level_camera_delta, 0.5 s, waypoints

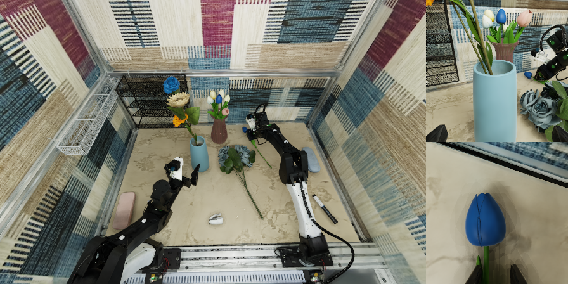R 216 852 732, -21 80 56, 93 -1 36, 26. L -121 668 413, 38 1 93, 93 0 -38, 90. Camera 870, -1 78 62, 100 2 0

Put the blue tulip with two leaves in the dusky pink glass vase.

R490499507503497502499 L500500500500499499501
